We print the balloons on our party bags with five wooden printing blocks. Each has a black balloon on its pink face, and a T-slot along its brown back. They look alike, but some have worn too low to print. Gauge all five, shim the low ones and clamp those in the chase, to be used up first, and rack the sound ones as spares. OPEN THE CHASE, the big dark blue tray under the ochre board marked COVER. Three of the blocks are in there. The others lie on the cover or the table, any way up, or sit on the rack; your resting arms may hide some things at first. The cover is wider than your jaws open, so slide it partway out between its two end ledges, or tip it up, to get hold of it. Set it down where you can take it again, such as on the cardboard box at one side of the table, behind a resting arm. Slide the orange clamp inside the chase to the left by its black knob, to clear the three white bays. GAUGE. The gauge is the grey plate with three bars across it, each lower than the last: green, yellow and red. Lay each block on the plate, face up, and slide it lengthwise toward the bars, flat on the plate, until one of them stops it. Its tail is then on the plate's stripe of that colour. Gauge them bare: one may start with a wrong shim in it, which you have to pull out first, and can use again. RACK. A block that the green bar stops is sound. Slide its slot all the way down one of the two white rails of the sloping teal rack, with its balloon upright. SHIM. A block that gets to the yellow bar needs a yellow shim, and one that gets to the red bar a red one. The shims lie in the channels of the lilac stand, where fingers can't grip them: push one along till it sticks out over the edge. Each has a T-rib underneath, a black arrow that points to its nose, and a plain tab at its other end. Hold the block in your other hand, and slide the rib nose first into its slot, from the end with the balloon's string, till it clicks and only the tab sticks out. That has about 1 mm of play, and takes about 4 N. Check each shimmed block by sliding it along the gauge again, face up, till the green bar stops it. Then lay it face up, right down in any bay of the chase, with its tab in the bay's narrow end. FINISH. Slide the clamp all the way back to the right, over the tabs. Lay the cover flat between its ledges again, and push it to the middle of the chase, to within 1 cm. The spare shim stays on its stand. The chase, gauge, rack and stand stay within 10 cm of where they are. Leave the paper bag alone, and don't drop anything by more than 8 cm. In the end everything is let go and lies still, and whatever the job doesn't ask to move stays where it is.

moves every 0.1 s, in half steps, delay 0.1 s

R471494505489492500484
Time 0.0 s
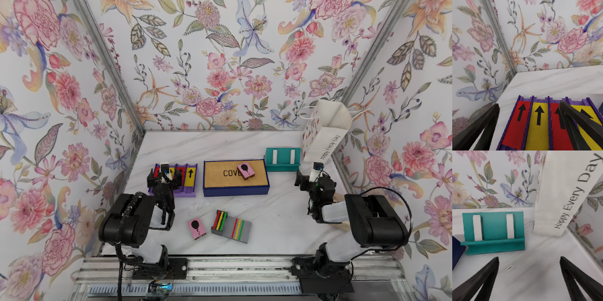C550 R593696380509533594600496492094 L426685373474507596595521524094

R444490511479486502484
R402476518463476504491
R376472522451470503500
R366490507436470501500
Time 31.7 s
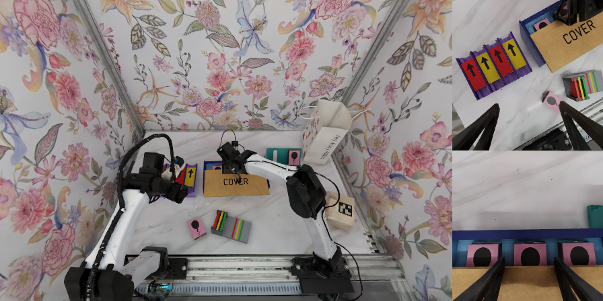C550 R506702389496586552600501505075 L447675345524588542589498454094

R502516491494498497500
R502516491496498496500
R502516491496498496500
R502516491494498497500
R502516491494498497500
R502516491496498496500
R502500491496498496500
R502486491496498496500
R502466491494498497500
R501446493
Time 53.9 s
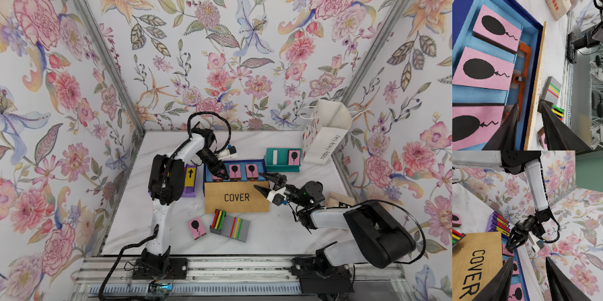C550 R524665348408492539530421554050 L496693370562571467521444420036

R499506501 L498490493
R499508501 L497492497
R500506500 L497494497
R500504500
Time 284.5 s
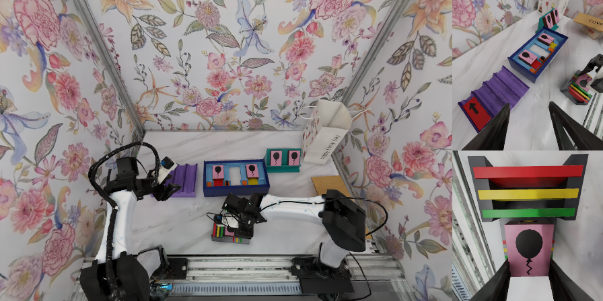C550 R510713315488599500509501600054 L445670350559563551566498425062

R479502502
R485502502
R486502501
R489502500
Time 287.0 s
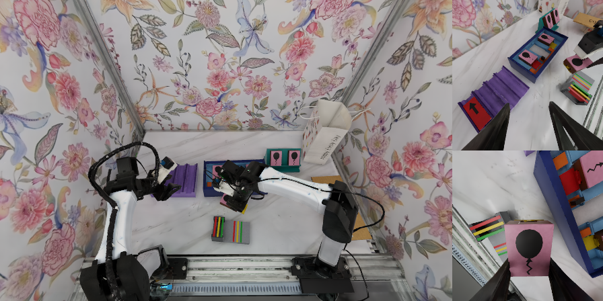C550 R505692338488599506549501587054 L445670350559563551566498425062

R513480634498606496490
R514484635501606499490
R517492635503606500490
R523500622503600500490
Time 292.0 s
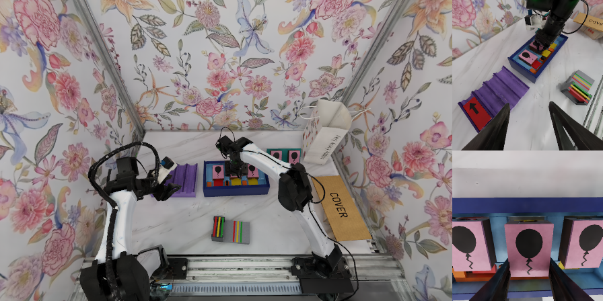C550 R507706379500599514600499505054 L445670350559563551566498425062

R497514500
R499516499
R499514499
R499514499
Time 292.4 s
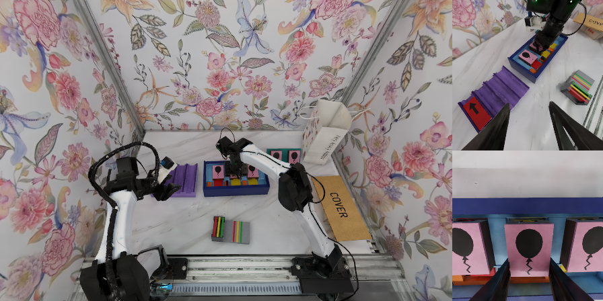C550 R507707379500599514600499505054 L445670350559563551566498425062

R500510497
R500510497
R500508497
R500508497
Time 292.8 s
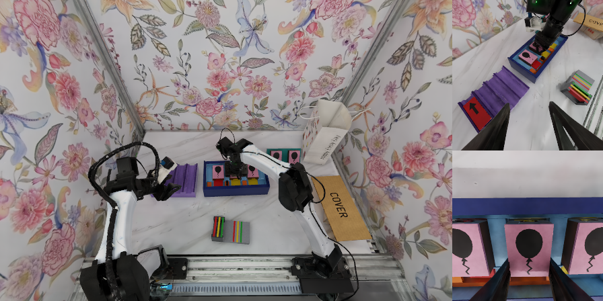C550 R507708379500599514600500505054 L445670350559563551566498425062

R500506497
R500506497
R500506497
R500504497
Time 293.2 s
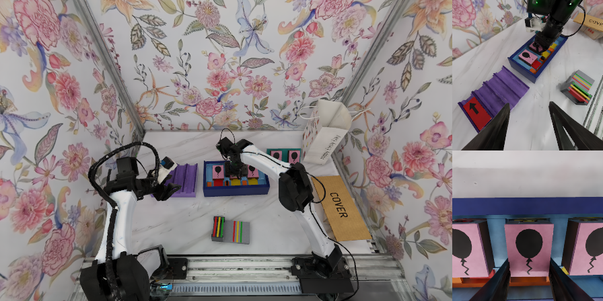C550 R507708379499599515600500505054 L445670350559563551566498425062

R500506497
R500506497
R500504497
R501504499
R501504499
R501504499
R500504497
R500504497
R501504499
R501504499
R501504499
R500504497
R501504499
R501504499
R501504499
R501504499
R501504499
R501504499500500500516
R501504499500500500516
R500502500500500500512
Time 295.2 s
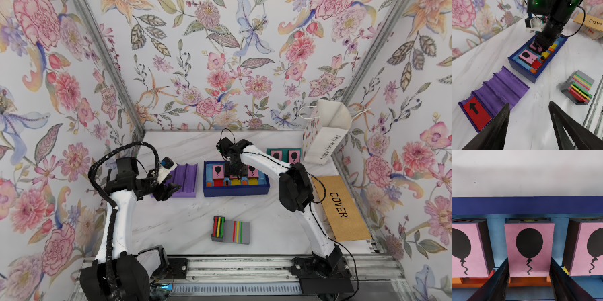C550 R507708379499599514600500505062 L445670350559563551566498425062

R497498503
R499498504
R499498504
R499498504
R499498504
R497498503
R497498503
R499484504
R499468504
R499448504
R499438501
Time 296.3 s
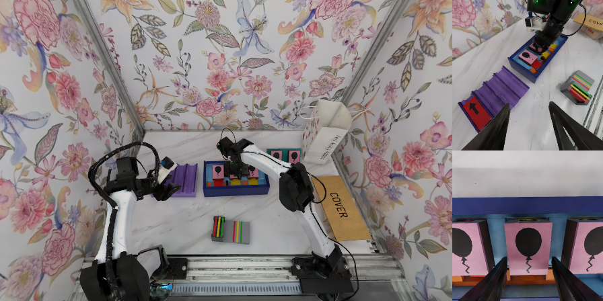C550 R507706379498599515600501505068 L445670350559563551566498425062

R503448497
R508464491496500496500
R512490490493500493500
R512506490491500492500
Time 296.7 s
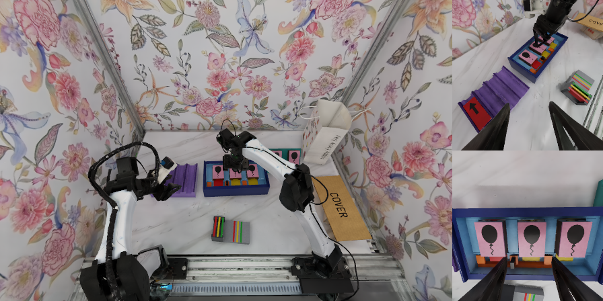C550 R506696381496598518600504505068 L445670350559563551566498425062

R493508478499498501500
R475504466505498513500
R458492451511498526461
R433458449523496543461
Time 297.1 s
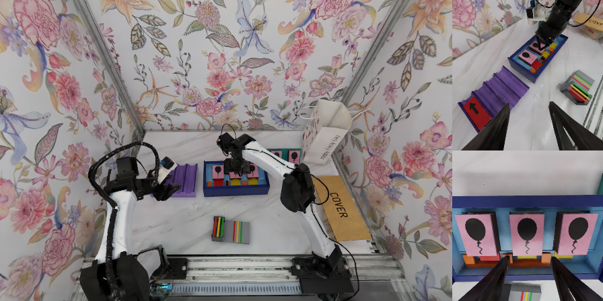C550 R508701376499599513600501505059 L445670350559563551566498425062

R425438463528498550479
R430438482527500547500
R446454502520502535500
R466474510512502522500
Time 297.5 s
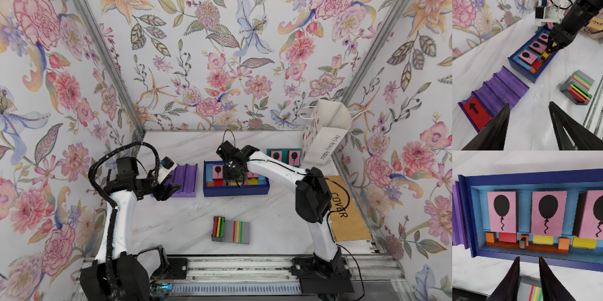C550 R500696367482596521598517509030 L445670350559563551566498425062

R478482509508502512500
R486484503505502510500
R490484502505502507500
R492484500503502506500
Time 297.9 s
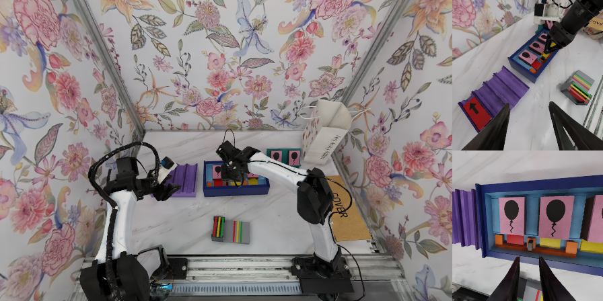C550 R498695368477594524597521508030 L445670350559563551566498425062

R493484499
R496486499
R496486499
R497488500
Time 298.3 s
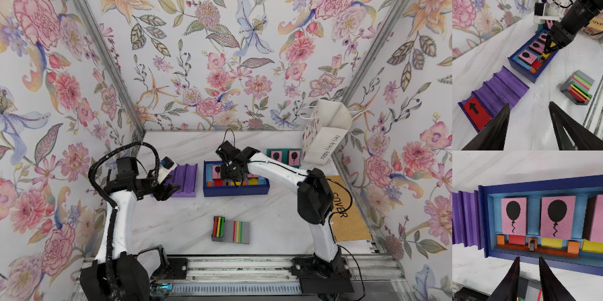C550 R497695368476594525597523508030 L445670350559563551566498425062

R499494501
hold
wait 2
R499516504487498491500
R499532507475498480500
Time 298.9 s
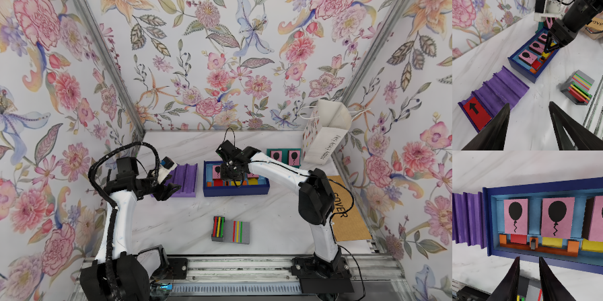C550 R496693368475594525597524508030 L445670350559563551566498425062

R499548507468498473500
R514578497459498465500
R530578482463498466500
R536558479472498474500
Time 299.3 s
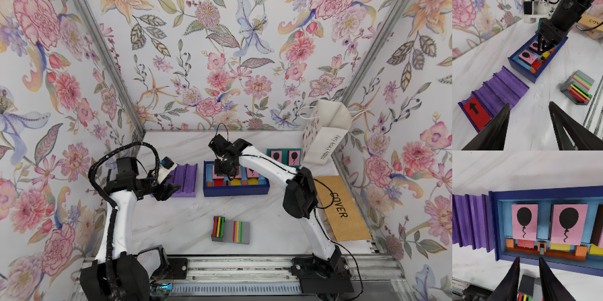C550 R491694372480596517598519507030 L445670350559563551566498425062

R536546479482498481500
R525542488490498488500
R520552494493498490500
R517558496493498490500
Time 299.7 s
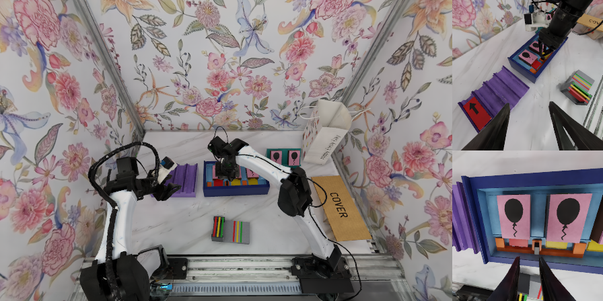C550 R494699369486598510599514506030 L445670350559563551566498425062

R513548501494498495500
R507540504
R510536504496498496500
R511530502497498494500
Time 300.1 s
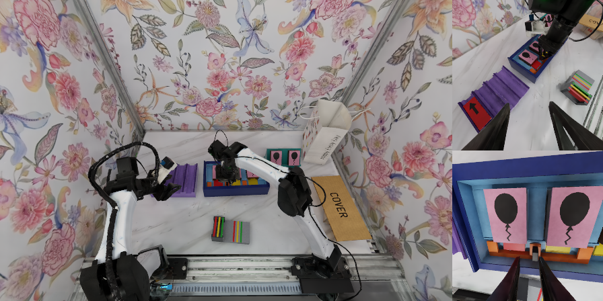C550 R494703369487599509599513505030 L445670350559563551566498425062

R511526502497498494500
R513526501495498493500
R516526501495498493500
R516526501495498493500
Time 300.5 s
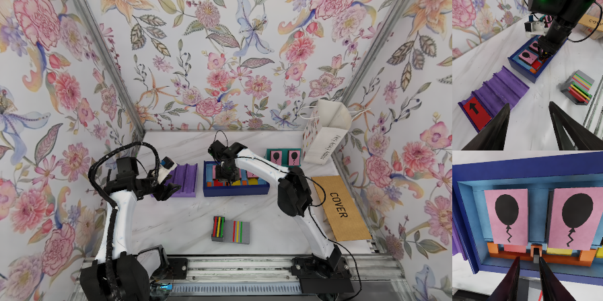C550 R494703369486599509599513506030 L445670350559563551566498425062

R514524499495498493500
R511520500497498494500
R507518498
R506518497
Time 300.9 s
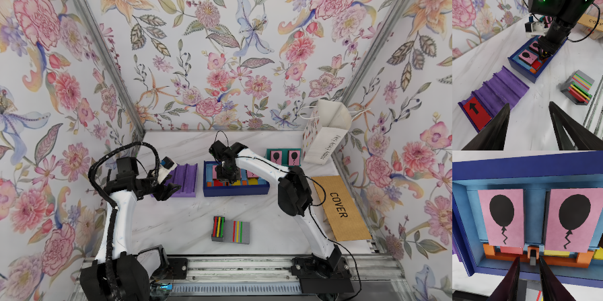C550 R495705369487599509599512506030 L445670350559563551566498425062

R501512499
R500506500
hold
hold
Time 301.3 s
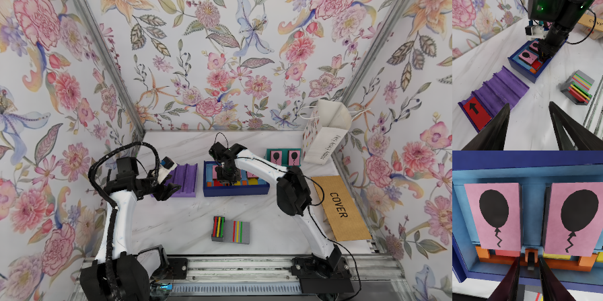C550 R496707369489599507599511507030 L445670350559563551566498425062

hold
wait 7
R507498501500502500483
R516498501499502501483
R528498502499500501491
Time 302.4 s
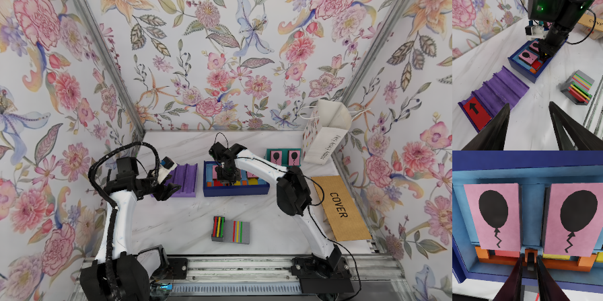C550 R496707369490599507599510506018 L445670350559563551566498425062

R538496503
R545490504
R551492506
R548492506
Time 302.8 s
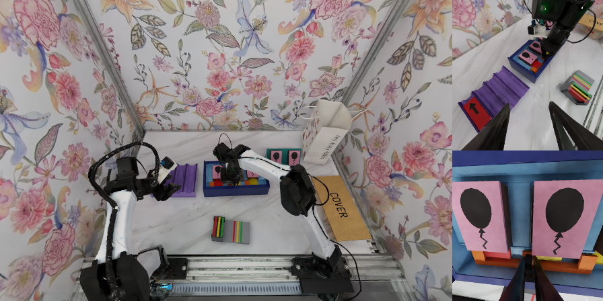C550 R501708369489599507599510506013 L445670350559563551566498425062

R544492505
R536492506
R530492503
R521492503
